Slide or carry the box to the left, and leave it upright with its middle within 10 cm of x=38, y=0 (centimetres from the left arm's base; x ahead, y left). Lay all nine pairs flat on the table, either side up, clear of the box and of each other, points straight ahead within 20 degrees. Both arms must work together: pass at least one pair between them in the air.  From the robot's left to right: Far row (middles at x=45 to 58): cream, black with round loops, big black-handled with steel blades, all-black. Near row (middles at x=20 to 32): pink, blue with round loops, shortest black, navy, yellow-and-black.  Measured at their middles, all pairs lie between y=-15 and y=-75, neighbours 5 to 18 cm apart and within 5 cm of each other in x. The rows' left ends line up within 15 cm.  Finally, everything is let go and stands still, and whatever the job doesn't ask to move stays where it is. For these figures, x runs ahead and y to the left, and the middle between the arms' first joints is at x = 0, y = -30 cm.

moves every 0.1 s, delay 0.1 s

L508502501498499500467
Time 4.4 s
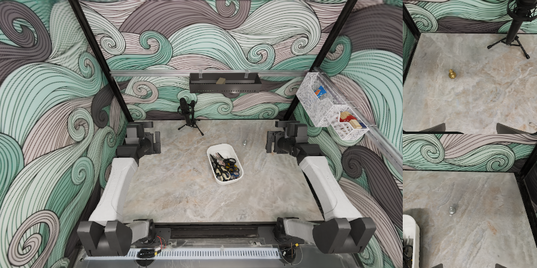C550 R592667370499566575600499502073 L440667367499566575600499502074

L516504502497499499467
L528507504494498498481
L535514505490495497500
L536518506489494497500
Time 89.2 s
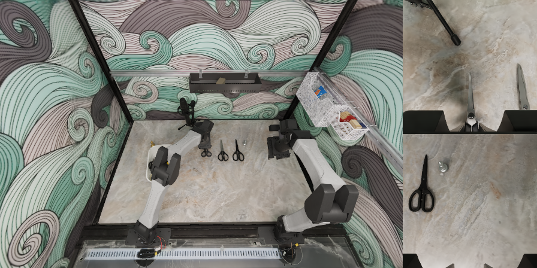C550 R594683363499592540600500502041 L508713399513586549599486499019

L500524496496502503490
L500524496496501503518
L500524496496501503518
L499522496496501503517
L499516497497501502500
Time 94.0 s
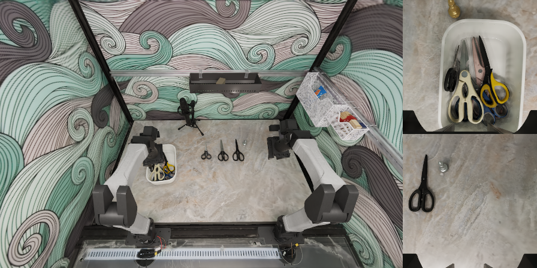C550 R594683363499592540600500502041 L442691356492594533598502519047

L492493488
L495494491
L497494493
L498494493
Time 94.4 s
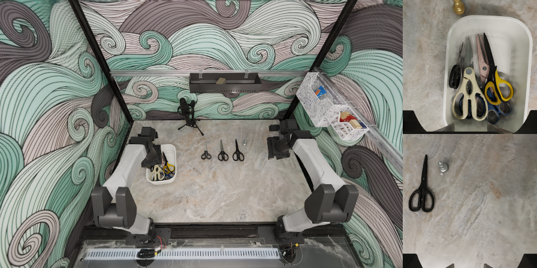C550 R594683363499592540600500502041 L440691354491594532598503520047

L498493494
L499493494
L500494495
L501497497
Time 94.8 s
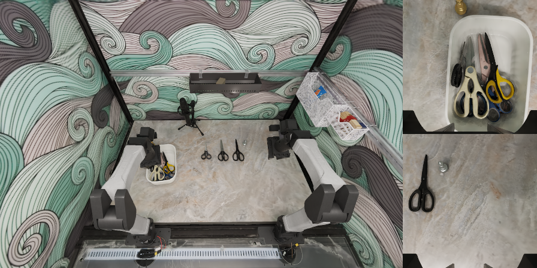C550 R594683363499592540600500502041 L439690353491594533598502520047

L501500498
hold
hold
hold
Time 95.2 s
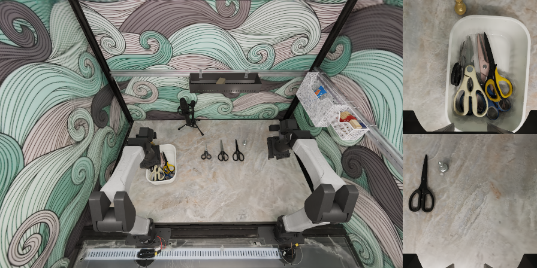C550 R594684363499592540600500502041 L440689352492594533598501520047

hold
L499510502499500497495
L499519504499500495495
L499532505498500492500
L500539504497501491500
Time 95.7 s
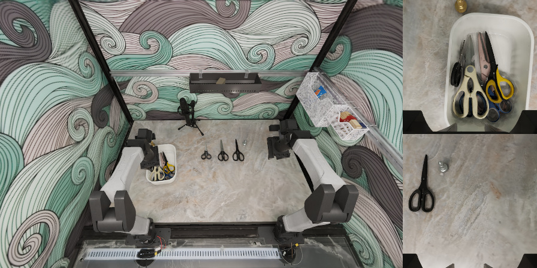C550 R594684363499592540600500502041 L439692353495594534598498522041

L501540501495501491500
L502536501494501493500
L502529504495502495500
L502525506497502496500
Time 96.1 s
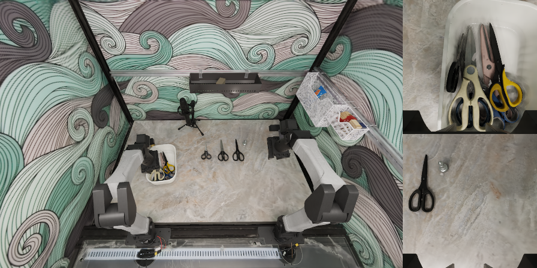C550 R594684363499592540600500502041 L438703353502595531597491523042

L501522505496501497500
L501519503496501498500
L501517503496501499500
L501513503
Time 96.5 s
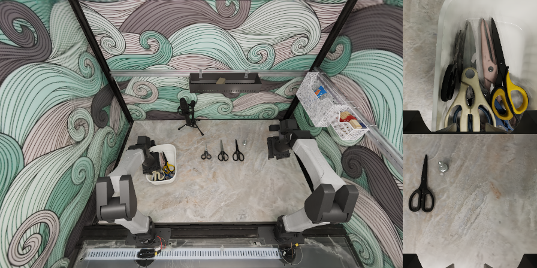C550 R594684363499592540600500502041 L439709354505596528597488522042

L500513502497501500500
L501514503497501500500
L501513502497501500500
L501511502497501500500
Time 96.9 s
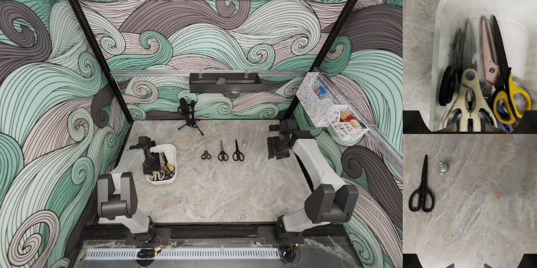C550 R594684363499592540600500502041 L439711354505596526597489523042

L501508502
L501507503
L501507503
L500507501
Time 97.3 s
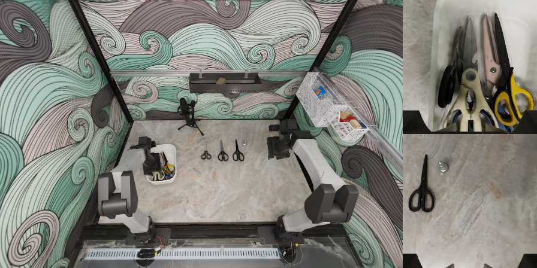C550 R594684363499592540600500502041 L439712354505597525597489523042

L499505499
L499502499
hold
hold
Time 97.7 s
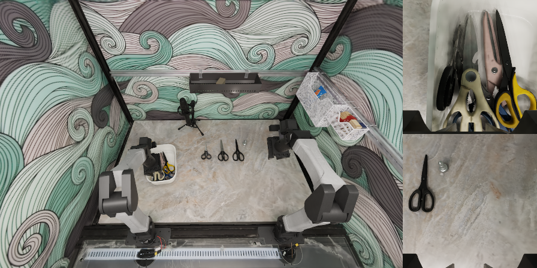C550 R594684363499592540600500502041 L439713354506597524597489522042

hold
L499501500499500501460
L499501500499500501460
L499501500500500501472
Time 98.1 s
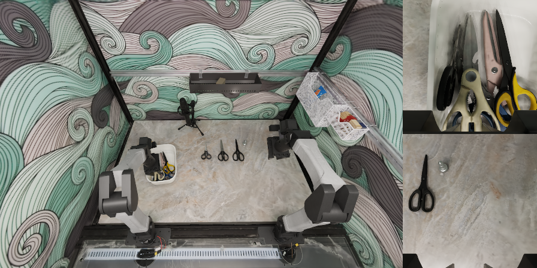C550 R594684363499592540600500502041 L439713354506597524597489522029

L500501500500499501473
L500501500499499501473
hold
L499494501502500501490
L499488502504500501490
L500472507509500501490
L501455511514500502490
L506439516518501503490
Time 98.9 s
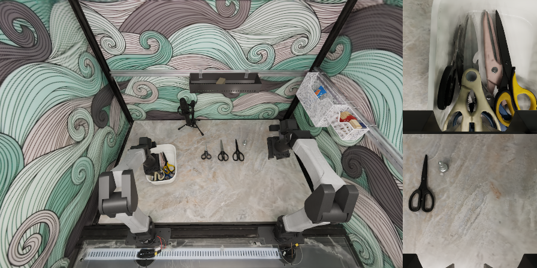C550 R594684363499592540600500502041 L439711354505597525597489522028

L510430523521501504490
L522440527516500504490
L532454524509499503490
L533468519504497502490
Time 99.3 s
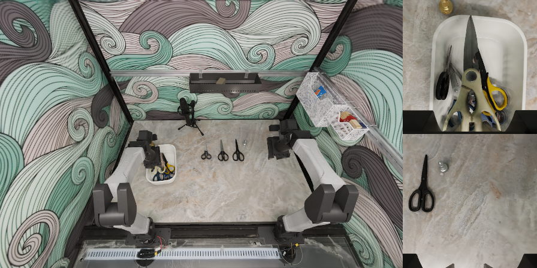C550 R594684363499592540600500502041 L443696358503593536598490517028

L534476519501496502490
L535480518500495502490
L538479520501495502490
L531480518503495501490
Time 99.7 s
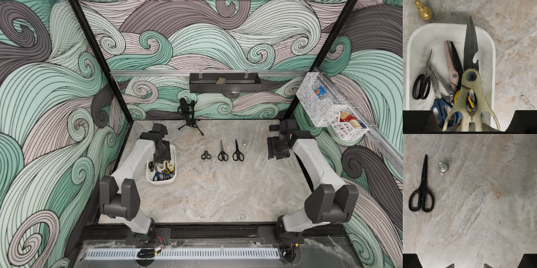C550 R594684363499592540600500502041 L456692362501594533598493516028

L527481514502495502490
L523482509500495502490
L523484509500496502490
L520485509501497501490
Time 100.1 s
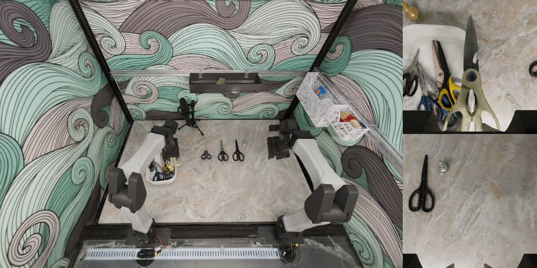C550 R594684363499592540600500502041 L465689364498596529598496518028

L517485508501497501490
L514486508502497501490
L512487508503497500490
L510489505501497500490
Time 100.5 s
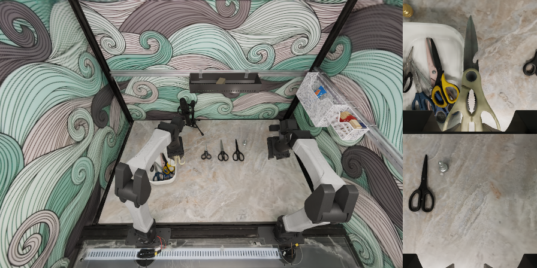C550 R594684363499592540600500502041 L469688364496597526598499519028

L509491501499497501490
L510492501498498501490
L510493501498498500490
L508492504
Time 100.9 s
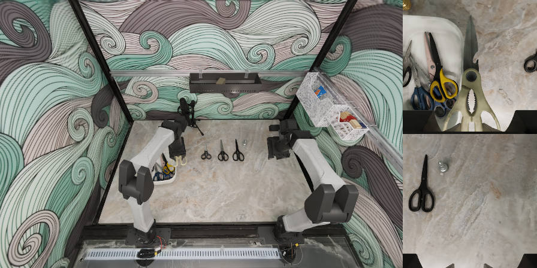C550 R594684363499592540600500502041 L471688363494598520598502520028

L506491505503498499490
L506489505504499499490
L505489505504499499490
L505489505504499499490
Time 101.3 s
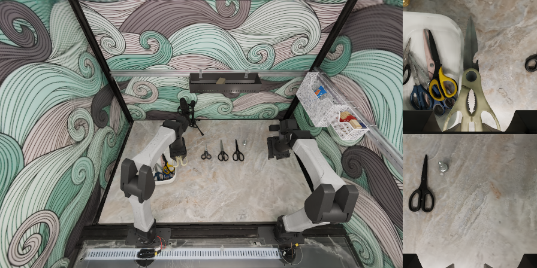C550 R594684363499592540600500502041 L472689363494598518598502521028

L505489505504499499490
L504491504
L502495502
L500497500
